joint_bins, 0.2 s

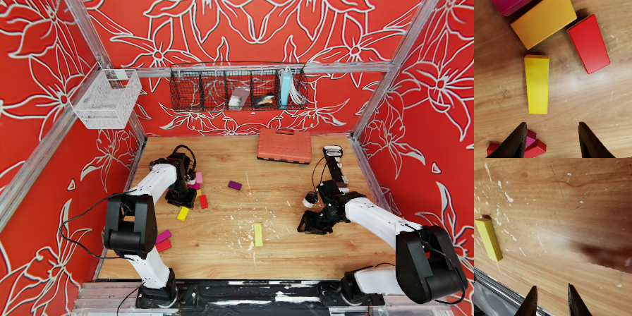R joints 13 80 41 -46 -26 15, 201 -181 54, -1 46 -89, -2 -89 -46, 33. L joints -6 101 72 -63 0 9, 299 273 76, -4 0 -100, -24 -97 1, 50. Camera -107 53 869, 63 1 -78, -1 -100 -2

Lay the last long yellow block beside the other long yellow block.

128 128 128 128 128 128 87 133 130 127 130 128 135 140
